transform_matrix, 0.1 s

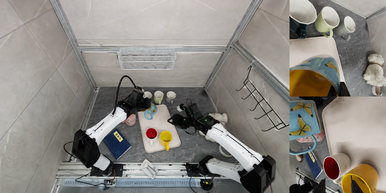R 247 -109 196, 37 56 -74, -6 -78 -63, 35. L 357 36 241, 54 -56 -64, -8 -78 62, 7. Camera -116 68 891, 64 0 -77, 0 -100 0
right matrix: 0.925 -0.058 0.375 0.247 -0.277 -0.778 0.564 -0.109 0.259 -0.626 -0.736 0.196; gripper: 0.035
left matrix: 0.840 -0.083 0.537 0.357 0.278 -0.784 -0.555 0.036 0.467 0.615 -0.636 0.241; gripper: 0.007

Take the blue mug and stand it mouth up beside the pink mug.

right matrix: 0.955 -0.077 0.285 0.224 -0.180 -0.917 0.356 -0.123 0.234 -0.392 -0.890 0.165; gripper: 0.034
left matrix: 0.882 -0.038 0.469 0.361 0.159 -0.914 -0.372 0.037 0.443 0.403 -0.801 0.216; gripper: 0.000
